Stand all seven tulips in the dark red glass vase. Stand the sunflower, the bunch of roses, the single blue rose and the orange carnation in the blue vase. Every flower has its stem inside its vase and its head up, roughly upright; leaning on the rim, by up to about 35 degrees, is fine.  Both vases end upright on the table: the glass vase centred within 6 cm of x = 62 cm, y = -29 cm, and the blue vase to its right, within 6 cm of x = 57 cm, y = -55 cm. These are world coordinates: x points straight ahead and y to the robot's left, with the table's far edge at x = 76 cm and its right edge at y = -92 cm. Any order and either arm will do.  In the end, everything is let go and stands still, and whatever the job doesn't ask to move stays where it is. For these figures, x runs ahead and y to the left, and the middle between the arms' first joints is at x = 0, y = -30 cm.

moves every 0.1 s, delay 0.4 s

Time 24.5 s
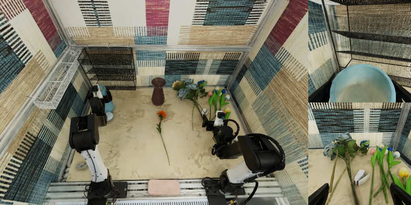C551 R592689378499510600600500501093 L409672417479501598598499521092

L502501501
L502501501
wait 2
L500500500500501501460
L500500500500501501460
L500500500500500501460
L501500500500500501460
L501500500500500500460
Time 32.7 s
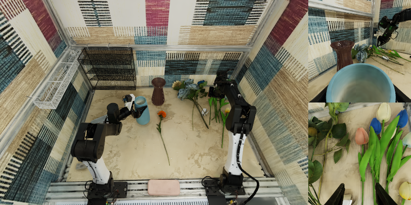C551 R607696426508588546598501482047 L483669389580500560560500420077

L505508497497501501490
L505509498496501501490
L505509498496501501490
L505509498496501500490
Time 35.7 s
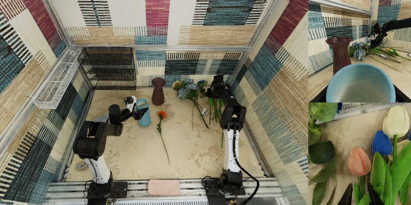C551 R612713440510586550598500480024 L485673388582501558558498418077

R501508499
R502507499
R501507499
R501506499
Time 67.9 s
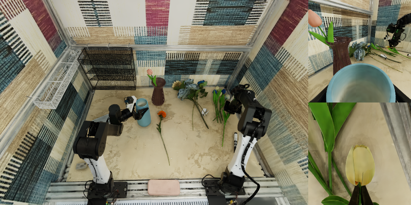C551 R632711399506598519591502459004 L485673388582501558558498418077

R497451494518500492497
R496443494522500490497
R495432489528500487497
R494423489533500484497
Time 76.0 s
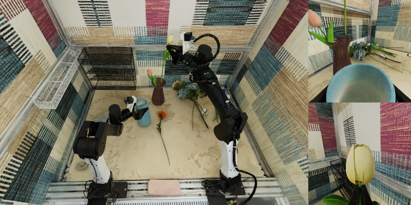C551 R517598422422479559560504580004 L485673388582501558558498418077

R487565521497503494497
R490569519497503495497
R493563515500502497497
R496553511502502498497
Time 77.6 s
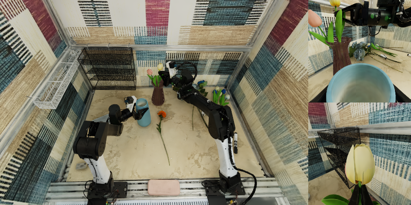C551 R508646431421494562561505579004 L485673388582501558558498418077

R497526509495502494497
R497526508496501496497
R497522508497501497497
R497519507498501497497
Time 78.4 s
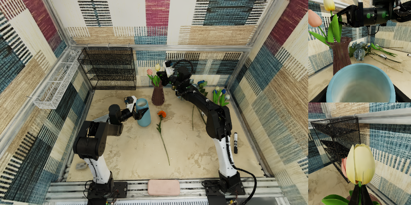C551 R505650433422505563563505578004 L485673388582501558558498418077

R500497500
hold
hold
R500499500501500501531
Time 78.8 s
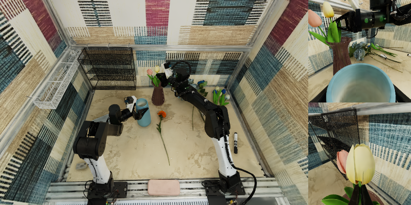C551 R505653434423508563563504577004 L485673388582501558558498418077

R501499500501500501531
R501499500501500501522
hold
hold
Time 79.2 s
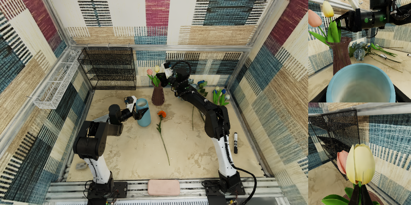C551 R505653434423508563563504577008 L485673388582501558558498418077

hold
R504501497
R507501494
R515498488
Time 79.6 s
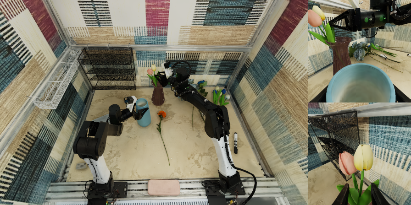C551 R505652434423507563563504577034 L485673388582501558558498418077

R522485481
R533468475502501502500
R542459473503502502500
R554459475501505502500
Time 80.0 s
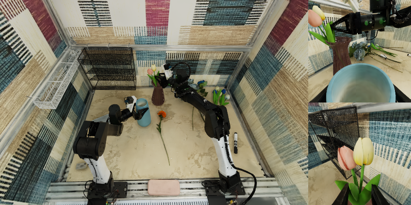C551 R505657433423509563563505577034 L485673388582501558558498418077

R561464478499508502500
R568474485494513500500
R572483491489517500500
R577494500482522499507
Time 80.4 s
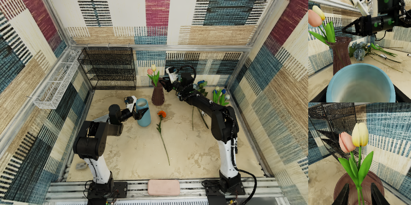C551 R514657427425513564565507575034 L485673388582501558558498418077

R582504505477527498507
R586512509474530497506
R588511510473532497500
R588510506474532497500
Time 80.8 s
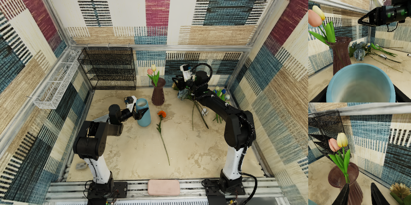C551 R535650424434515573575509566035 L485673388582501558558498418077

R588516503474533498500
R586534498472533498500
R585549494470533498500
R583558486471532497500
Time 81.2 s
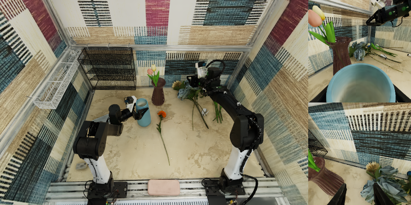C551 R561652429458533584591517538042 L485673388582501558558498418077

R582556481473532497500
R580553477476532497500
R578550477478531496500
R572550479480529497500
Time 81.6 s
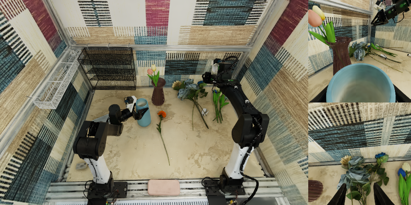C551 R587656432487552585598519504042 L485673388582501558558498418077

R567550481481527497500
R555548485482523499500
R546544487483519500500
R532536490486514501500
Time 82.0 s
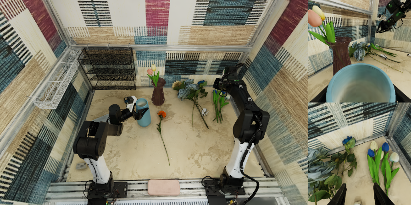C551 R611673427513569571595512470042 L485673388582501558558498418077

R523531491488510502500
R513523492490507502500
R508517494492505503500
R505510492494504502500
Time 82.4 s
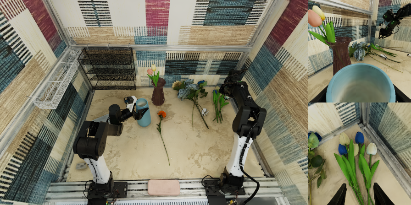C551 R628688426528579555587504450042 L485673388582501558558498418077

R504505491495503502500
R504503490496503501500
R504502491496503501500
R504502492496503501500
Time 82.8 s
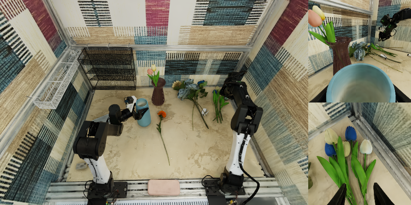C551 R632696427529583548584502446042 L485673388582501558558498418077

R504502492496503501500
R504502493497502501500
R503503494
R502503496
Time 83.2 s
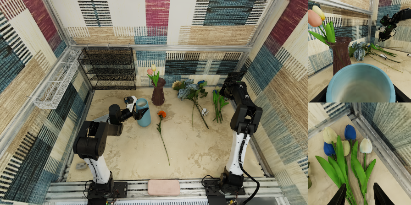C551 R632696426529583547584502445042 L485673388582501558558498418077

R500502498
hold
hold
hold
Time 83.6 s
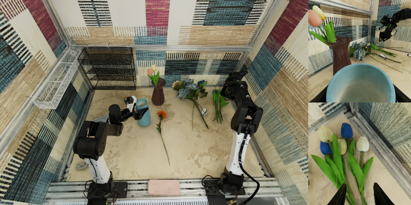C551 R633696425529585544583501444042 L485673388582501558558498418077

R502503504
R504505506501500499500
R509509513502501499494
R514510518503501499494
R520512525505501499487
R522515526505502499490
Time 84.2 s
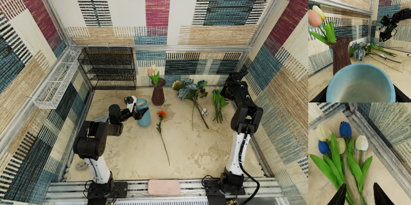C551 R633697425529585544582501443042 L485673388582501558558498418077

R518519521503501500490
R512522516501500501495
R504524507498499502500
R500524502496499502500
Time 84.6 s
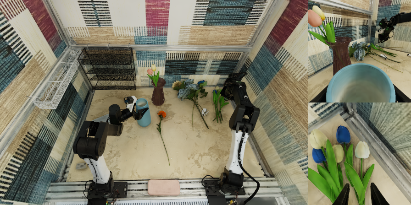C551 R637702430530584544581501442030 L485673388582501558558498418077

R498520499496498502500
R497516498497498502500
R497510498498498502500
R498507499
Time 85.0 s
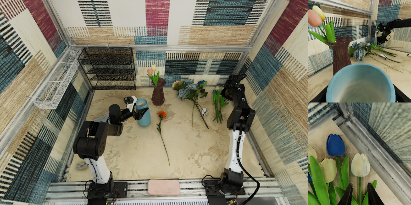C551 R641711435531584544580501440024 L485673388582501558558498418077

R497508499
R497509499
R498507500
R498501503
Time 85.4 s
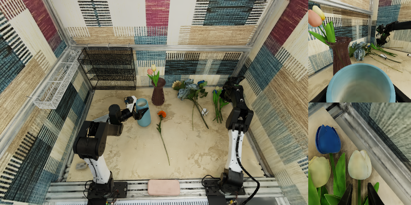C551 R641715434531586541580500440024 L485673388582501558558498418077

R499498504
R499498504
R499498504
R499498503
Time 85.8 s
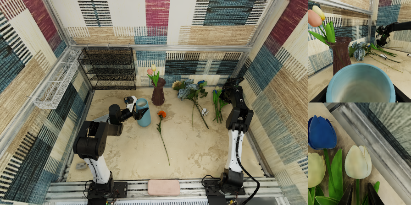C551 R641718433530587539580499440024 L485673388582501558558498418077

R500498502
R500498501
R500497500
R500497500
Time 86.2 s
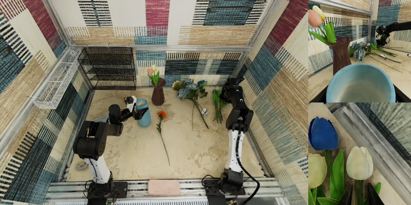C551 R641718434529587540580500441024 L485673388582501558558498418077

R499497499499500500477
R499497499499500500477
R499497499499500500492
hold
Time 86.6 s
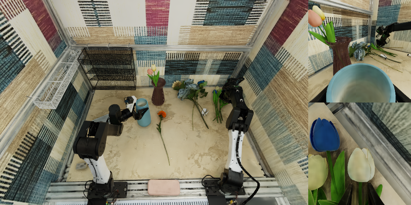C551 R641718434529586541581501441024 L485673388582501558558498418077

hold
hold
R500503500
R500505500
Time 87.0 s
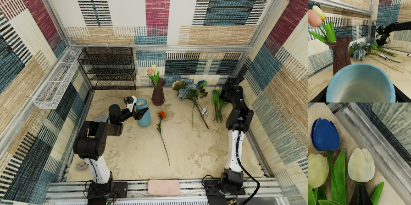C551 R641717434528587541581501441004 L485673388582501558558498418077

R500506500
R500505499
R499503499
hold
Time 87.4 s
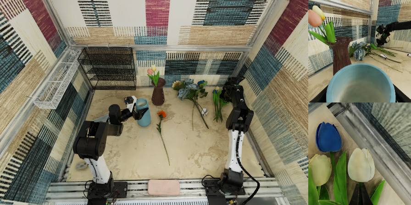C551 R641716434529586541581501441003 L485673388582501558558498418077

hold
R500499499
R499498499501500499498
R499493500502500498498
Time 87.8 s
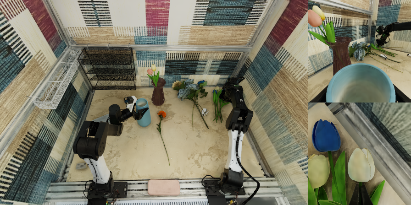C551 R641717434528587541581501441003 L485673388582501558558498418077

R500486500503500497498
R500480500504500496498
R502473501506500495498
R504465504508501493498
R507456510511501492498
R510446516515500490498
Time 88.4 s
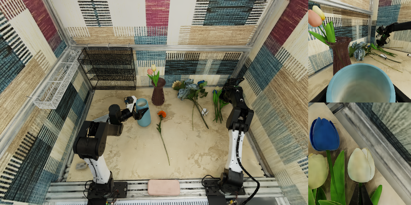C551 R641718434529586542581501441003 L485673388582501558558498418077

R511437520518500488498
R512430522521500486498
R513426524522500485498
R511423521524500484498
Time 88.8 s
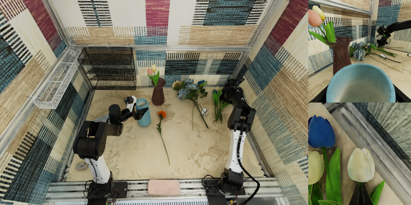C551 R642717432532585542581499441003 L485673388582501558558498418077

R509420519525500483498
R503414512526500482498
R500406509528500481498
R493398501531500480498
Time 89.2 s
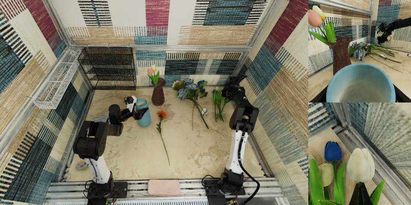C551 R645706435540576552581498441003 L485673388582501558558498418077

R489393495534500479498
R482389486536500478498
R478387480537500478498
R473384474537498479498
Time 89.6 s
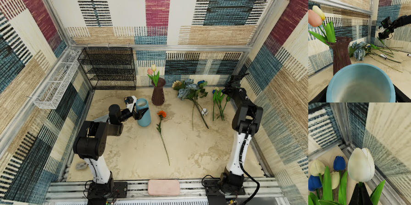C551 R645693435548561563581496442004 L485673388582501558558498418077

R470382470537497480498
R467382466535495483498
R465384463533493485498
R463387463528490489498
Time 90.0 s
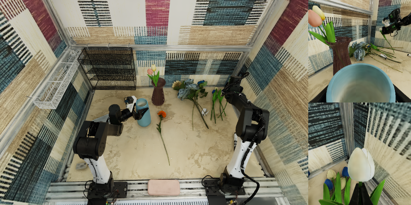C551 R638673429555536575582494443004 L485673388582501558558498418077

R462391463524487491498
R460396464520485493498
R457404464517483494498
R451416469513480495498
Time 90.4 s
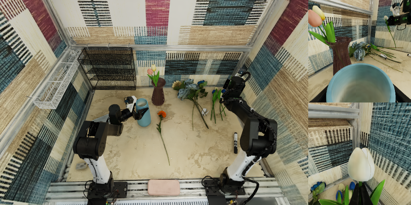C551 R628647419553508585585495448004 L485673388582501558558498418077

R447422473511478496498
R440428480511475496498
R434434484511474497498
R426445491510471498498
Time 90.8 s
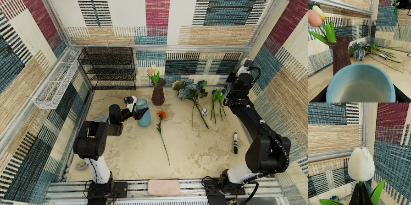C551 R617619408541488590591498458004 L485673388582501558558498418077

R421453496509468499498
R416460502509466500498
R413467509508465501498
R409474514507463502498
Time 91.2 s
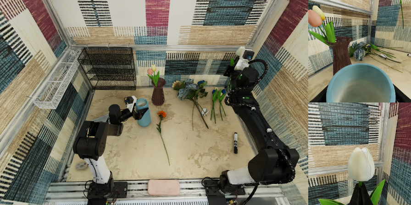C551 R599601405519479596598498480004 L485673388582501558558498418077

R409475513506463503498
R414473509507464503498
R418471505508465504498
R427476502508468505498
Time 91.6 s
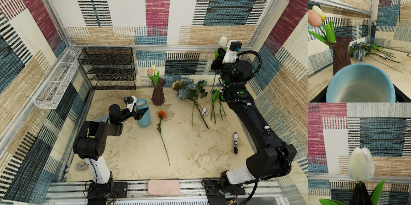C551 R574591408488472595599497512004 L485673388582501558558498418077

R434481501508470505498
R443487500508473506498
R451487499509476506498
R461487496509479507498
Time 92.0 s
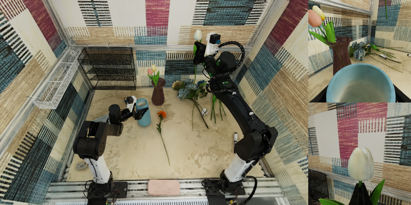C551 R548587415457468585590497544004 L485673388582501558558498418077

R469486494509482507498
R476485491509485507498
R480484490509487507498
R485483489508490506498
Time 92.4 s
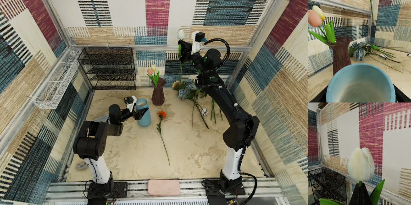C551 R530590421439465571577498564004 L485673388582501558558498418077

R489483489507492506498
R493483489506494505498
R497482489505495504498
R498483489504496504498
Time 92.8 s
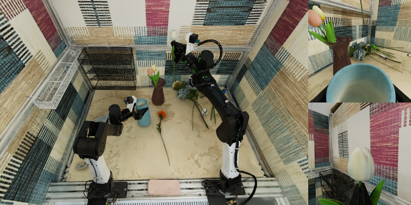C551 R522592422432460561568497574004 L485673388582501558558498418077

R498484490504497503498
R498485491503497503498
R498486491503497503498
R499488492503498503498
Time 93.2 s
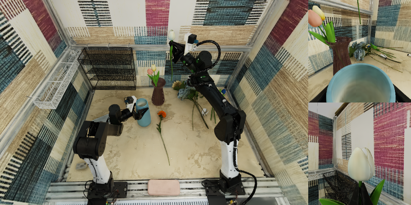C551 R520591422430458558565497576004 L485673388582501558558498418077

R499493495502499502498
R499497497
hold
hold
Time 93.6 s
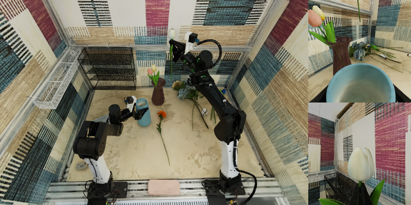C551 R520589421430455556564497577004 L485673388582501558558498418077

hold
hold
R499501502
R497502504
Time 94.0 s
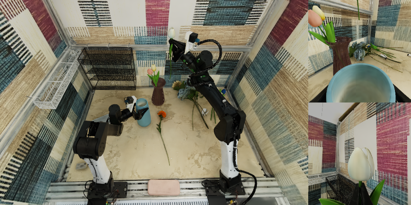C551 R520587420430454554563496578004 L485673388582501558558498418077

R493505508500500502498
R489508513
R484515519499501503498
R481520523499501504498
R481523523499502504498
R482524522499502504498
R487527519499502503498
R490527515500502503498
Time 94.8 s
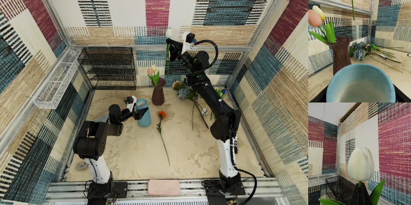C551 R516589422430451553562496578004 L485673388582501558558498418077

R494532512500502502498
R495537510
R494548511498502500498
R494550510498502498498
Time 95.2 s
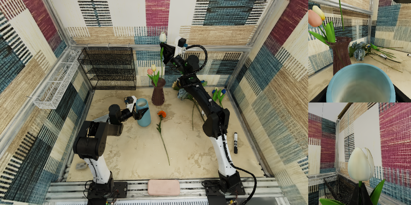C551 R509597428431450553562499579004 L485673388582501558558498418077

R493549510497502496498
R492548510497502494498
R490550511496502493498
R489555512495502491498
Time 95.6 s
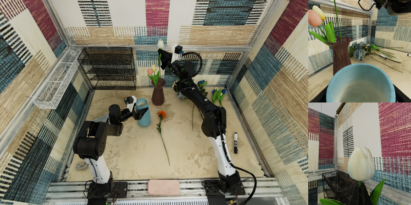C551 R507609431432451554562500578004 L485673388582501558558498418077

R490558511495502491498
R493558509495501492498
R497554505497501494498
R500549502499501496498
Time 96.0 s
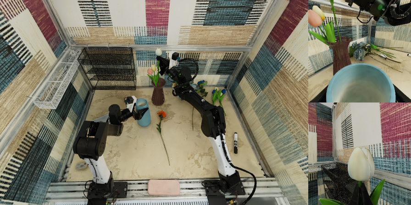C551 R505621433430456556562501578004 L485673388582501558558498418077

R502541500501501497498
R503534499503501498498
R503525499503501498498
R503520500503501498498
